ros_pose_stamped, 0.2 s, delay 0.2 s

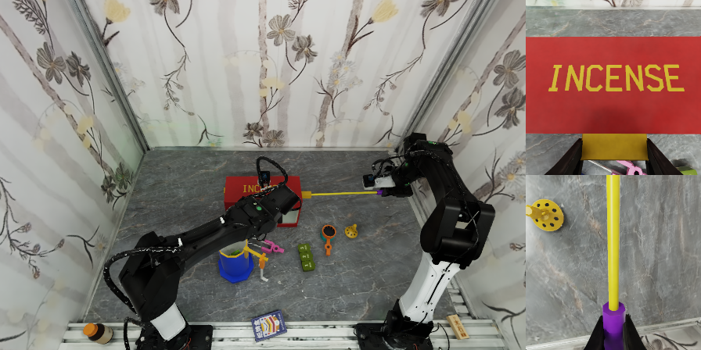R 414 -359 142, 17 14 -98, 98 3 17, 16. L 336 59 171, 68 1 -73, 1 -100 0, 56. Camera -123 75 891, 63 -2 -77, -1 -100 1
right_pose: {position: {x: 0.4138, y: -0.3592, z: 0.1420}, orientation: {x: 0.690, y: 0.716, z: 0.108, w: 0.014}}
right_gripper: {position: 0.0160}
left_pose: {position: {x: 0.3358, y: 0.0591, z: 0.1709}, orientation: {x: -0.931, y: -0.003, z: -0.366, w: 0.004}}
left_gripper: {position: 0.0559}

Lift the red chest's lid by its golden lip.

right_pose: {position: {x: 0.4122, y: -0.3903, z: 0.1368}, orientation: {x: 0.693, y: 0.715, z: 0.091, w: 0.016}}
right_gripper: {position: 0.0018}
left_pose: {position: {x: 0.3359, y: 0.0592, z: 0.1709}, orientation: {x: -0.931, y: -0.003, z: -0.366, w: 0.004}}
left_gripper: {position: 0.0521}
